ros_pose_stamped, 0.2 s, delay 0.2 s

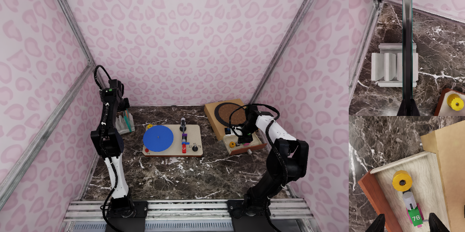R 350 -329 117, 13 8 -99, 99 -10 12, 51. L 525 392 209, 43 14 -89, 31 -95 0, 4. Camera -115 61 888, 65 0 -76, -1 -100 -1
right_pose: {position: {x: 0.3501, y: -0.3293, z: 0.1174}, orientation: {x: 0.737, y: 0.671, z: 0.074, w: 0.012}}
right_gripper: {position: 0.0510}
left_pose: {position: {x: 0.5254, y: 0.3916, z: 0.2088}, orientation: {x: -0.961, y: -0.151, z: -0.229, w: 0.036}}
left_gripper: {position: 0.0038}

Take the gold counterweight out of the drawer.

right_pose: {position: {x: 0.3505, y: -0.3192, z: 0.0904}, orientation: {x: 0.646, y: 0.763, z: -0.001, w: 0.000}}
right_gripper: {position: 0.0515}
left_gripper: {position: 0.0000}
